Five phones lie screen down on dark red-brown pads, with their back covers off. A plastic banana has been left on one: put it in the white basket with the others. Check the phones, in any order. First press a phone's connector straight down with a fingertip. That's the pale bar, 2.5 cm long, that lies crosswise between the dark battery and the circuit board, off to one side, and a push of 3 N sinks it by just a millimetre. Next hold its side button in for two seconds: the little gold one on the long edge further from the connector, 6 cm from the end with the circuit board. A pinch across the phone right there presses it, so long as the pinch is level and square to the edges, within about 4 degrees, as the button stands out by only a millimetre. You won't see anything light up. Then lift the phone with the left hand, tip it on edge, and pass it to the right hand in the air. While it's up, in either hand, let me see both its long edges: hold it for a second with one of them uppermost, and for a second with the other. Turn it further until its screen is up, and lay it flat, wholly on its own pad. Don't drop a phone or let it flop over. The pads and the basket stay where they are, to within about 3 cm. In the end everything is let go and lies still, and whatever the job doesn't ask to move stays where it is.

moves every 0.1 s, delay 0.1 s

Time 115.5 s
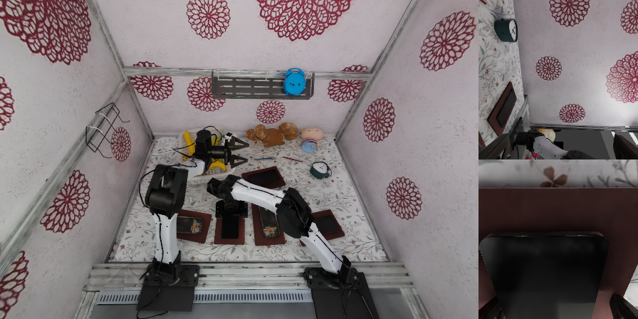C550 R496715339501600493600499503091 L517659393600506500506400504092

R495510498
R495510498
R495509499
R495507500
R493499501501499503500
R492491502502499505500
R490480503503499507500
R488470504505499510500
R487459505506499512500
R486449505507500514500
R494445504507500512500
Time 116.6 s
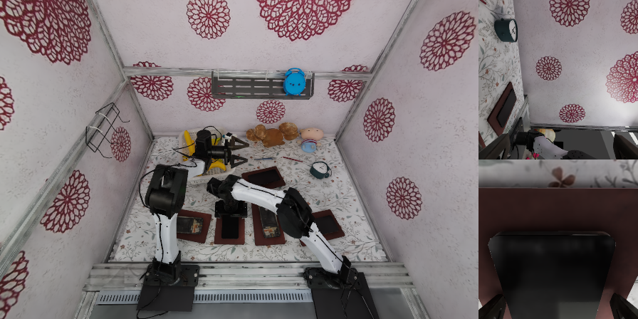C550 R493713340496600495600505504091 L517659393600506500506400504092

R507445503505500509500
R523453507505500507500
R535461511506499506500
R541465519508498507500
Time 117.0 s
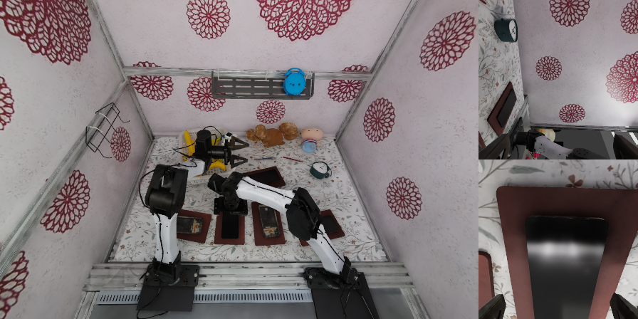C550 R497705339491600497599509506091 L517659393600506500506400504092

R539465528511498510500
R535464533514496512500
R532465533515495512500
R531466533515494512500 L501501497500500502460
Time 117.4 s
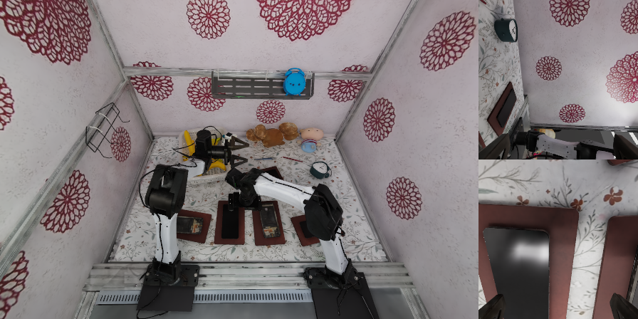C550 R510702345485599503599515508091 L517659393600506500506400504092

R531467534516494512500 L503503494500500504460
R531467533516494512500 L505505490500499507460
R530467533516494512500 L506502487502499509460
R529466533516494513500 L507498483503499510460
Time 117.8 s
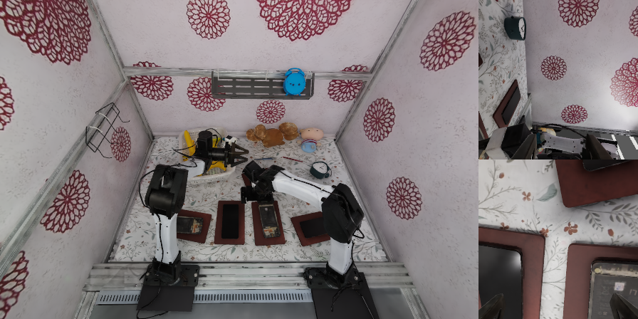C550 R522700354477597511597521514091 L517665392599512501512401510025

R530467532516494513500 L507495482505500510476
R530467531516493512500 L508496481505499512494
R529466531517493512500 L509498480505499513500
R528466531517492512500 L511502475505498517500
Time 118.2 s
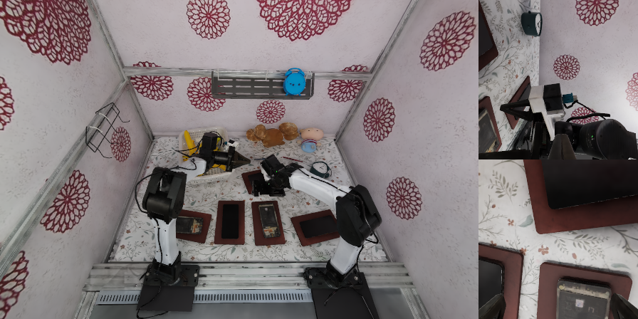C550 R533698363469593520594528519091 L520668386597523501523403511000

R528467531517493512500 L513504471505498520500
R526467530517493512500 L514507468505498523500
R524467528517493512500 L513511467505498525500
R519466524516493511500 L511514467504497527500
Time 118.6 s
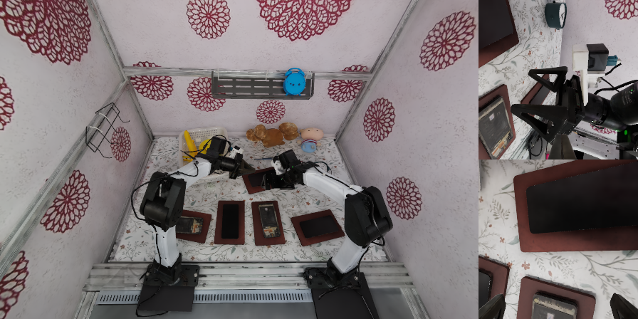C550 R543696372460588527591534525091 L526674376590544500543410510000

R516466521516493510500 L510516468504497527500
R511467518515493509500 L509517469503496528500
R510468515514494508500 L508516470503496527500
R508469513512495507500 L507515472503495527500
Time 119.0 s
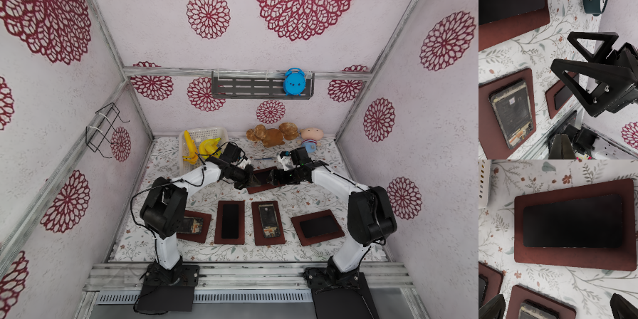C550 R548694377453582531587537532091 L532683363574567499567426509000

R507471512511496506500 L507512474504495526500
R506472510510497506500 L507511475504494526500
R505473511510498505500 L507512475503493526500
R504474511510498505500 L506517476502492527500
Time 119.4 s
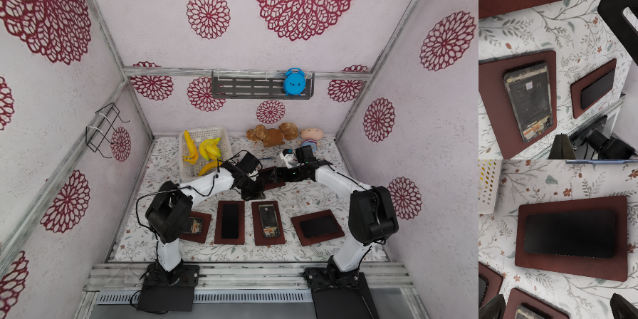C550 R550693380449579534585539536091 L536689352554584501584446506000

R502475511510498505500 L505523476500492528500
R499476510509499505500 L502528477499492528500
R497478509508499504500 L500527478499492527500
R497480507506500504500 L497522482500492524500
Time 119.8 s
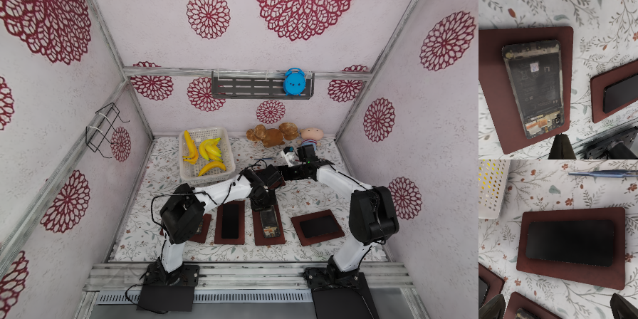C550 R550691382447577536583539539091 L541698342532595501595468508000

R498481505505500503500 L497517485501492521500
R499482505505500503500 L495513489501493517500
R500482505505500503500 L495511491501494515500
R501482505505500503500 L494509493500494513500
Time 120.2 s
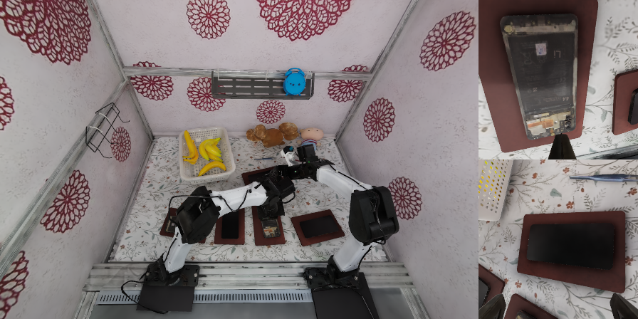C550 R550691382447576537583539539091 L543704337516599502598484510000

R500482504505500503500 L494508495500495511500
R499483504504500502500 L494507496500496510500
R500484503504500502500 L494505496500496509500
R501484503504501502500 L495505496500497508500
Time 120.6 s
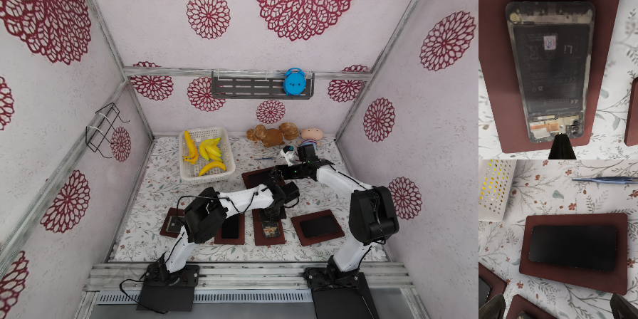C550 R549690383445575537582540540091 L542707336508600501599492512000

R501486502503501501500 L496505496500497507500
R501490502 L495506497500497507500
R501495502 L495506498500497507500
L495503499500498506500
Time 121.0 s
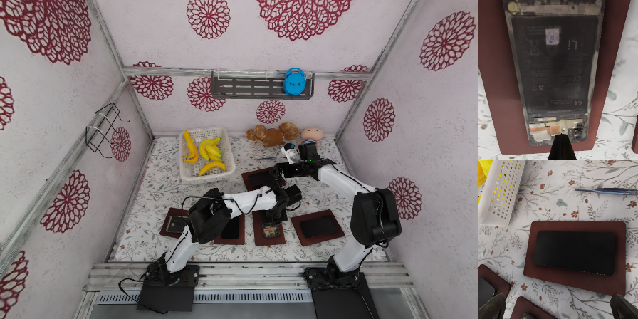C550 R549686383445573540582540542091 L542710334504600500599496513000

R501502500 L495500500501498505500
R501502500 L495498500501498504500
R501503499 L495497500501498503500
R501503499 L495497500501498503500
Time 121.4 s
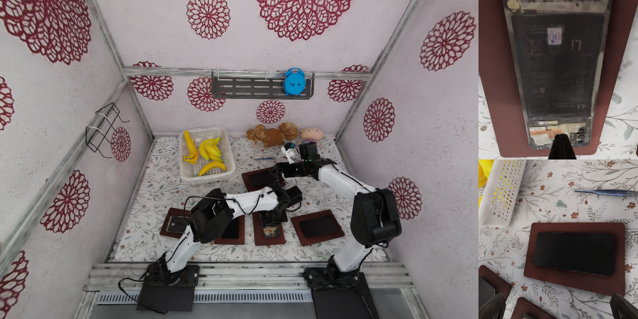C550 R549686383445573540582540541091 L542711334502600500599498513000

R501503499 L495497500501498503500
R501503499 L496497500501498503500
R501502499 L498498500
R501502499
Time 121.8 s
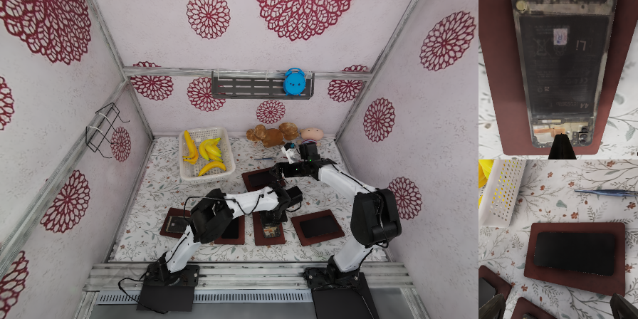C550 R549686383445573540582540541091 L542710334500600501599500515000

R501502499 L498502500
R501502499 L499502500
R501502499
R501502500
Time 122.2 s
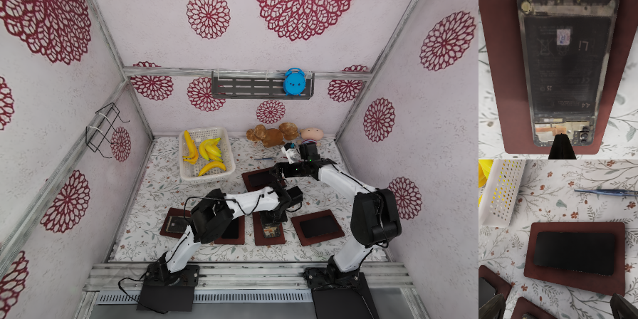C550 R549686383445573540582540541091 L541710334499600501599501515000

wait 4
L500502499
L500504498499501500500
L499507497
L499511497499501502500
L498514497498501502500
L497517496498501503500
L497515497498501503500
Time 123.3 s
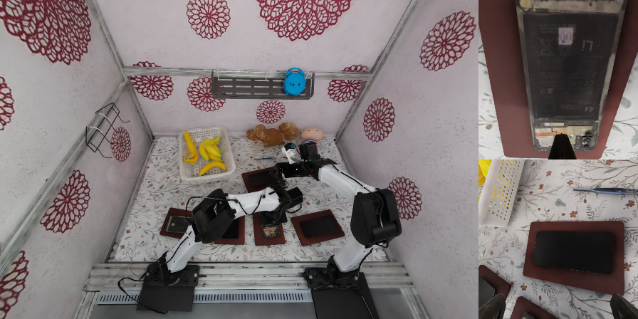C550 R550686383445574540582540541091 L541713334497600500599503515000

L497513497498501502500
L497512497
L497511497498501502500
L497512497498501502500
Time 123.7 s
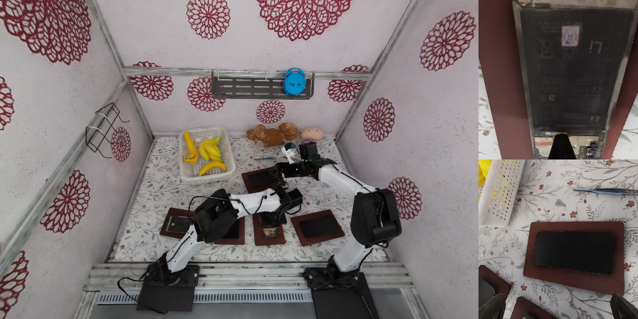C550 R550686383445573540582540541091 L540715334495600500599505515000

L496513497498501503500
L496512497498501503500
L497510497
L497510497
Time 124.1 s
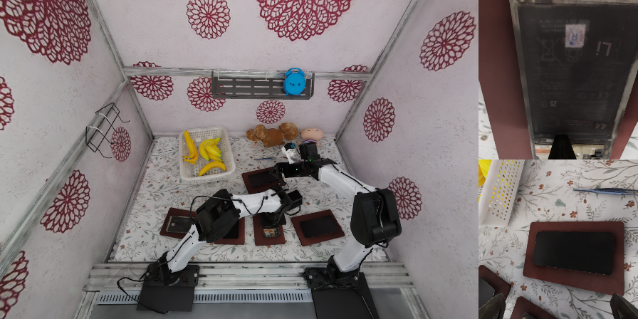C550 R550687383445574539582540541091 L540717334494600499599506515000

L497510497
L497509497
L497509497
L499500498500501499500
L501489499501501497500
L502483500502501495500
L504476500502501494500
L506477504503501494540
L509479509502501494540
L510481511502501494540
L511483511502501494540
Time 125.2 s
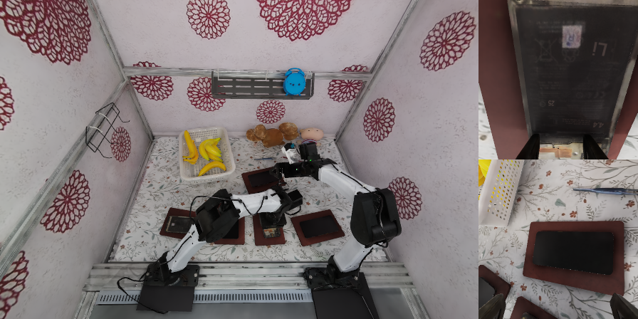C550 R550687383445574539582540541091 L542715335496600500599504514046

L506491510501501496540
L503496511500500497527
L502499509500500498511
L502500507
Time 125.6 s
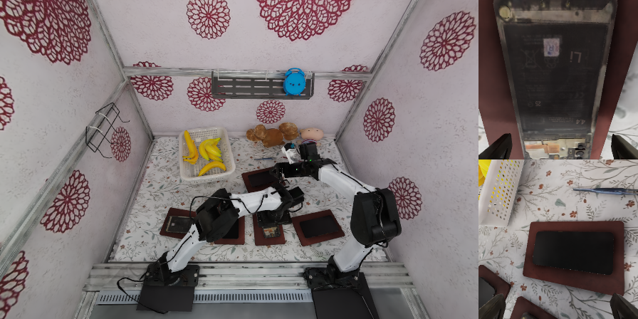C550 R550687383445574539582540541091 L543714336498600501599502515090

L503500504500501499500
L503500504
L501501502499501499500
L499500500
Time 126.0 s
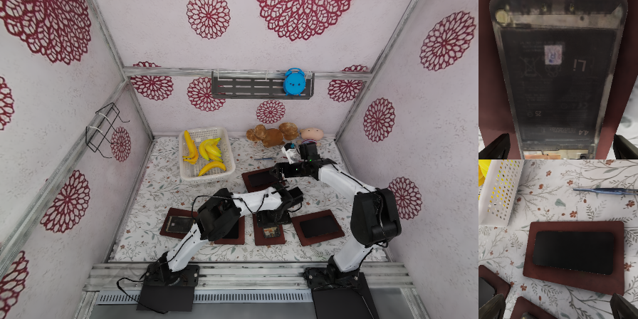C550 R550687383445574539582540541091 L543717337496600500599504515091

L499499500
L499501500499501499500
L498501500
L499502500499501500500
